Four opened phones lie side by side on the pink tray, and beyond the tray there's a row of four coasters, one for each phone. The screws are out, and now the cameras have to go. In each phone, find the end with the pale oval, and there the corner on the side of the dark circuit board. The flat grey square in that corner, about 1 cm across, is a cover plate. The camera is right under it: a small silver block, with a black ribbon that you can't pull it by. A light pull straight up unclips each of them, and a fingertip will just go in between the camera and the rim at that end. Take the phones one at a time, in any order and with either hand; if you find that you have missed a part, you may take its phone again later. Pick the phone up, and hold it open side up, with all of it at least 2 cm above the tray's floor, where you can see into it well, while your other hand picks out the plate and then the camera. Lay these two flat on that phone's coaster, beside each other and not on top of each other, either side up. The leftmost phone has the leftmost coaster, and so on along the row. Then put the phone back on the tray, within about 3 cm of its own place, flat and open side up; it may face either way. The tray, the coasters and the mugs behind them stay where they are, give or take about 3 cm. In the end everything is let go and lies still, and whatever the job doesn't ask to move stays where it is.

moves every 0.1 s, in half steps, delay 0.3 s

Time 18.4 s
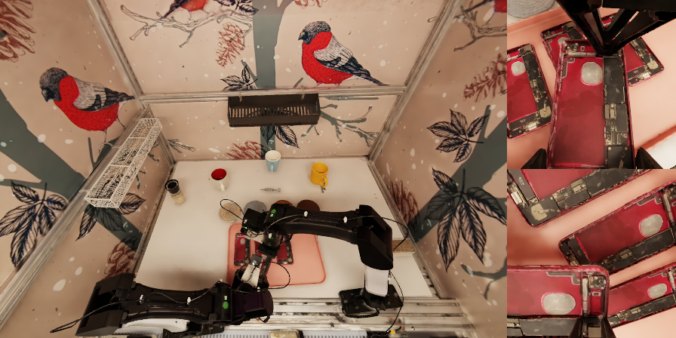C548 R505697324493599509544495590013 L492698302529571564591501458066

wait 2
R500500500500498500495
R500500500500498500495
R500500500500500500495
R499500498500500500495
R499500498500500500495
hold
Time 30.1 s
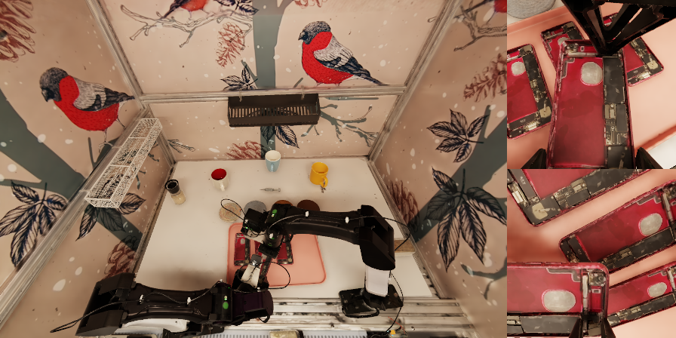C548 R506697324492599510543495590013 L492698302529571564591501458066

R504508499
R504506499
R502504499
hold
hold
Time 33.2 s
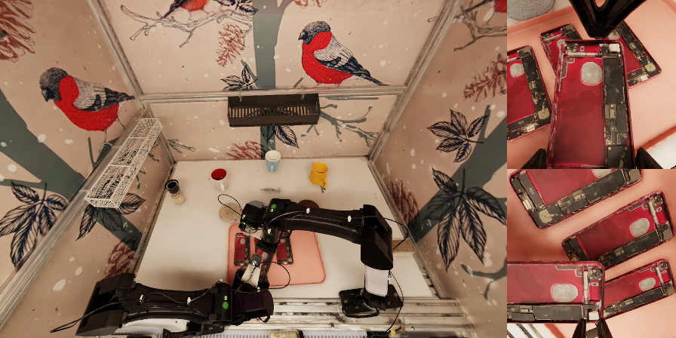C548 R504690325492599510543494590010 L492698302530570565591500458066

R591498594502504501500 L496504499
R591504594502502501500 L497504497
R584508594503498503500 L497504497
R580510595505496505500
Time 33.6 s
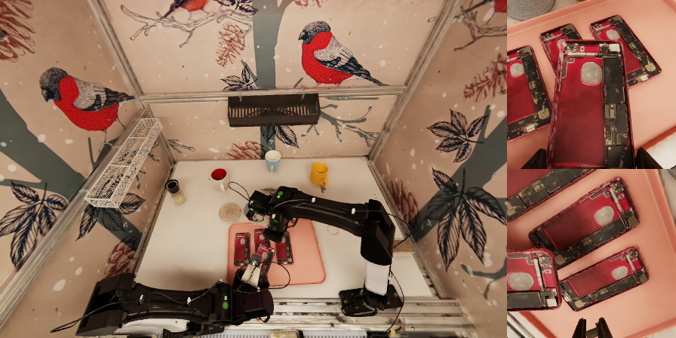C548 R511689333496599509547494588010 L492698302530570565591500458066

R578514595505496505500
R578522595505496503500
R577530596502496501500
R575540596500498500500
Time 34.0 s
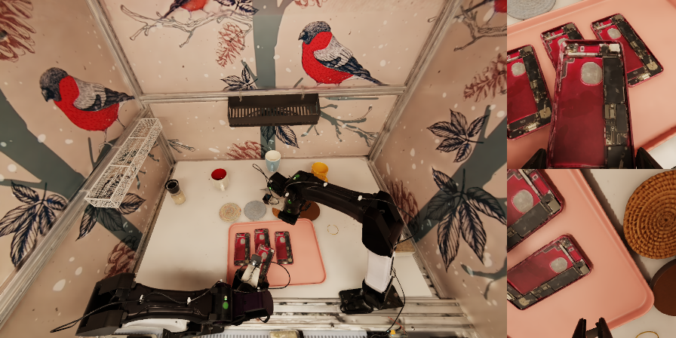C548 R528692353497599510554493584010 L492698302529571565591501458066

R563546591
R553546583505496503500
R532544558505494505500
R516542537505494505500
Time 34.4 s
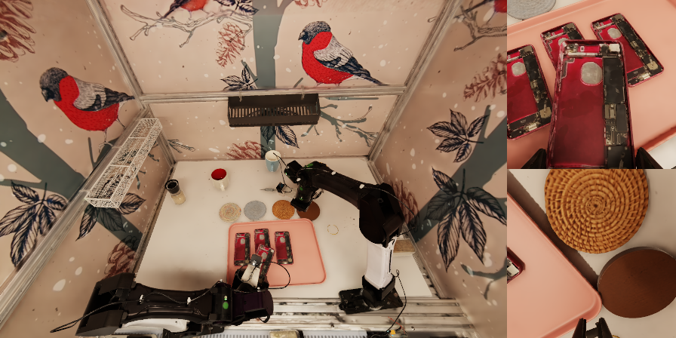C548 R542697369499599510557493582010 L492698302529571565591501458066

R503540518501494502500
R501542502496496499500
R502544491491496498500
R503538487489498499500
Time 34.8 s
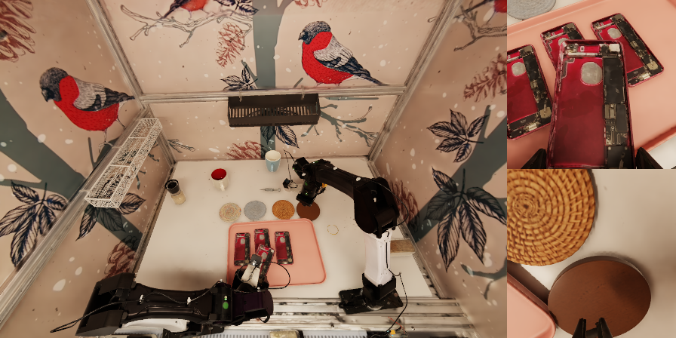C548 R549704378499599511558492581009 L492698302529571565591501458066

R505528486491498498500
R505524486492498500500
R503516487494498500500
R503512489
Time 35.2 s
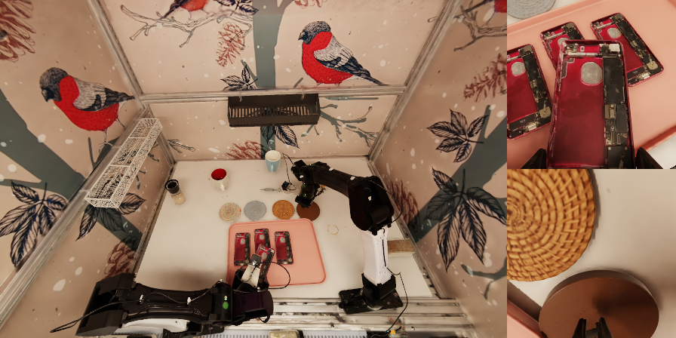C548 R548709379499600509557492582009 L492698302529571564591501458066

R503510489
R503508489
R503508489
R503508489
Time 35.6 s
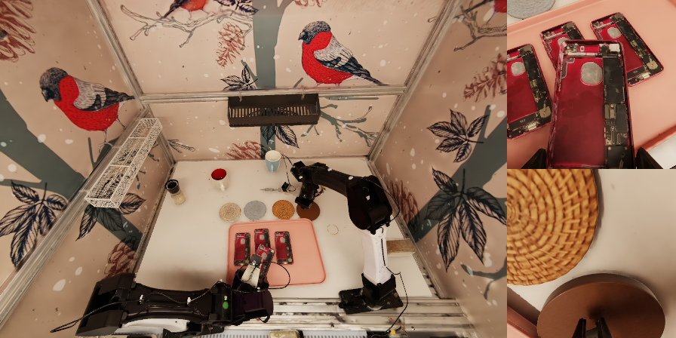C548 R548711378500600508557493582009 L492698302529571564591501458066

R501508489
R502506491
R501502496
hold
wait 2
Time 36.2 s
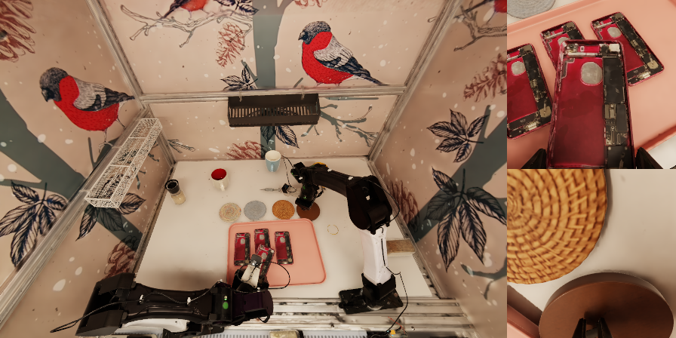C548 R549712377500600506556495583009 L492698302529571564591501458066

hold
R501500502500500500514
R501498502500500500512
R501498502500500500507
hold
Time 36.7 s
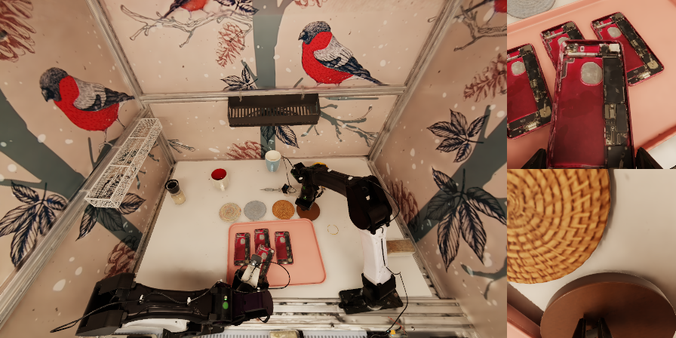C548 R549712377500600506556495583012 L492698302529571564591501458066

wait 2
R499494502502500501500
R499488504505500503500
R496472507509500504500
R495456512514500505500
R488430503512500505500
R483408496512498507500
R455400462510494508500
R429402432510492508500
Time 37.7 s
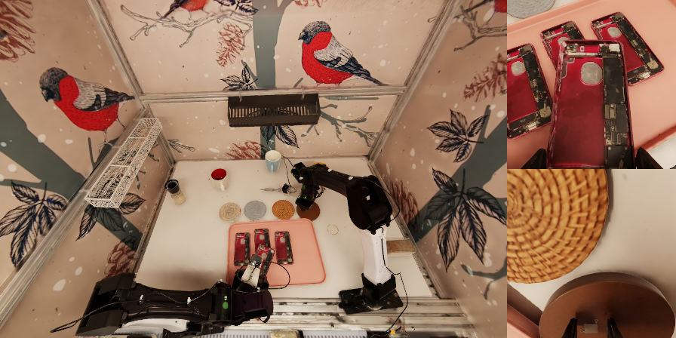C548 R549712377500600506556495583022 L492698302529571564591501458066

R404420399506490507500
R399442380502492506500
R406460378499496504500
R412466382499500504500
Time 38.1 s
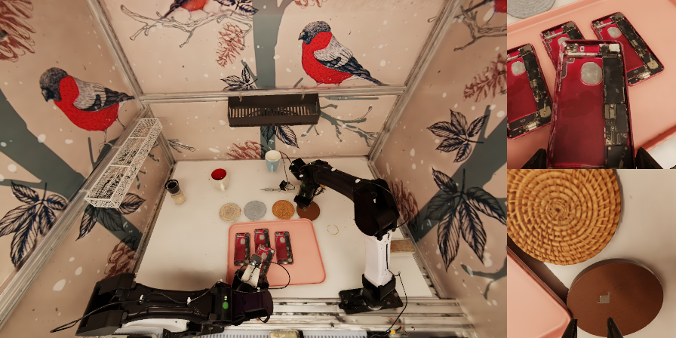C548 R545702374497599510554493584022 L492698302529571564591501458066

R411464387501502504500
R411464387502502506500
R417470385503502505500
R421474388504504507500
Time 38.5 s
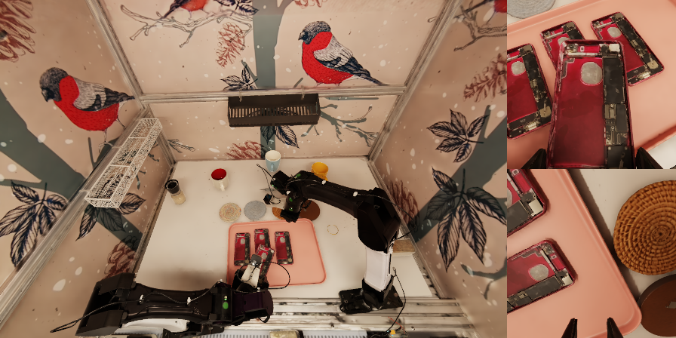C548 R526696353495599509545494589022 L492698302529571564591501458066

R439482406504506507500
R456490427504508507500
R473494453504510507500
R481494466506510509500
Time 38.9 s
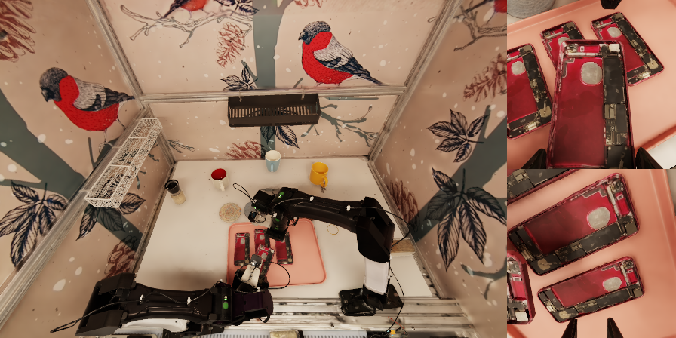C548 R512696334494600508540495592022 L492698302529571564591501458066

R482490478506508509500
R483486482506506509500
R487480489506506509500 L501496502
R490480494506504509500 L502496501
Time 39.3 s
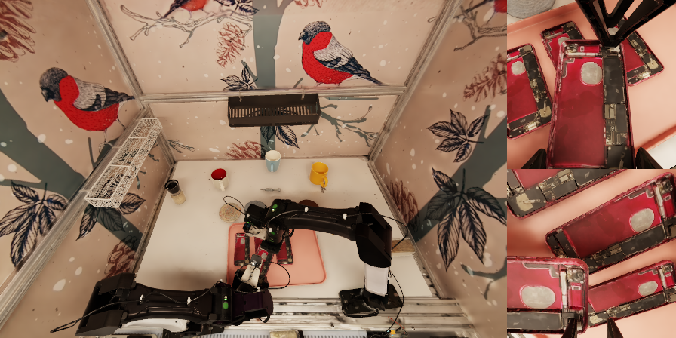C548 R508698326495600507541496591022 L492698302529571564591501458066

R493482496506504507500
R495480497506502507500
R493480498506502507500
R493480498506502507500
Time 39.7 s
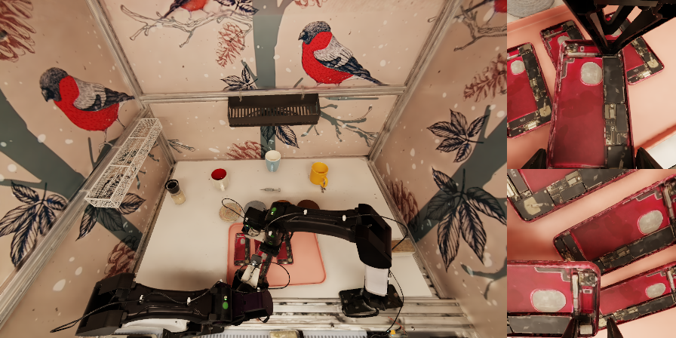C548 R507698325494600507542496591022 L492698302529571564591501458066

R495482497506502507500
R495486497505502505500
R500494500
hold
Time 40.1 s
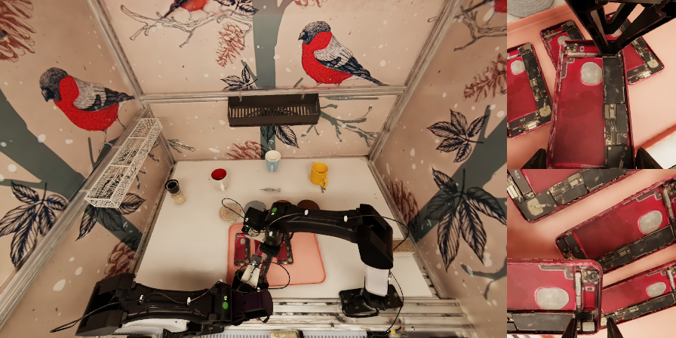C548 R507697324493599508543496590022 L492698302529571564591501458066

R501504504
hold
hold
hold
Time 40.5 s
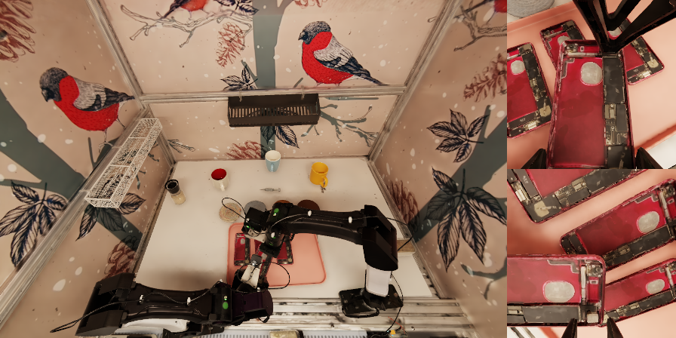C548 R506695324491599510543495590022 L492698302529571564591501458066

hold
hold
hold
hold
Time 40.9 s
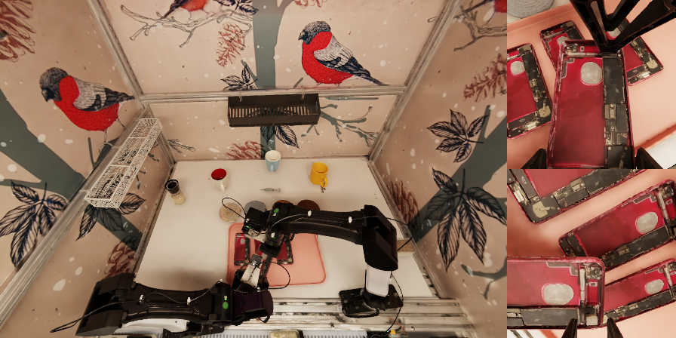C548 R506695324492599510544495590022 L492698302529571564591501458066

R500502500
R498502499
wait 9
R498502501498498501488
R496502501500498500488
R496502501498500501493
R496504501498500499500
R498510501497500497500
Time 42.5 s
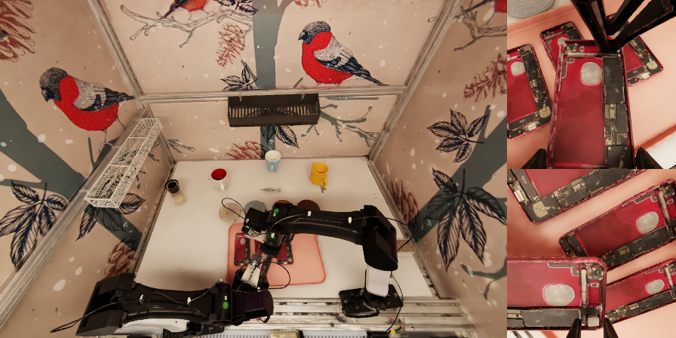C548 R506696324492599510543495590013 L492698302529571564591501458066

R500518500497500495500
R502516499
R501508502
hold
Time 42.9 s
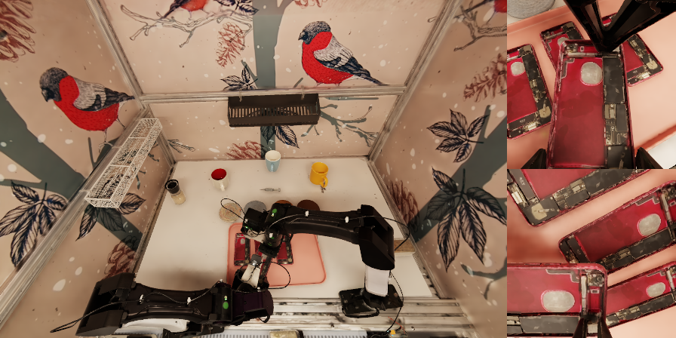C548 R506697324493599509543495590009 L492698302529571564591501458066

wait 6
R502504499
R502506499
R502504499
R502504499
hold
hold
hold
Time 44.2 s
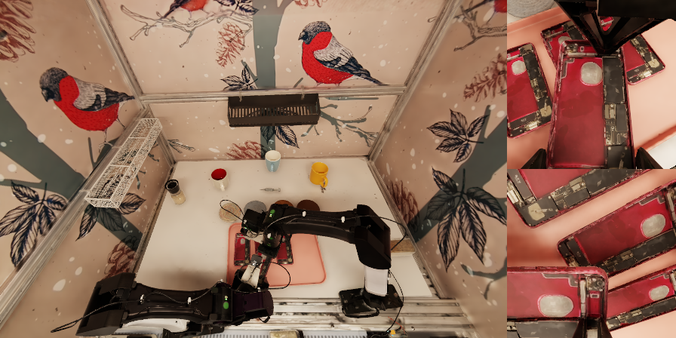C548 R505698324494599509543495590009 L492698302528571564591502458066

hold
R502502499500498500495
R502502499500498500495
R502502499500498500495
R501502498500500500495
R503502497500500500495
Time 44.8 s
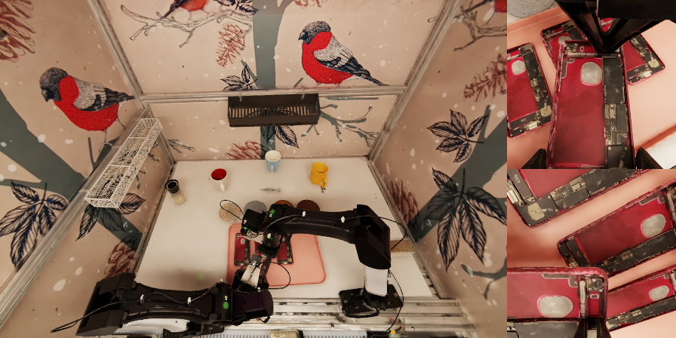C548 R505698324494599509543495590008 L492698302528571564591502458066

R504502499500500500507
hold
L499496504
L499496504
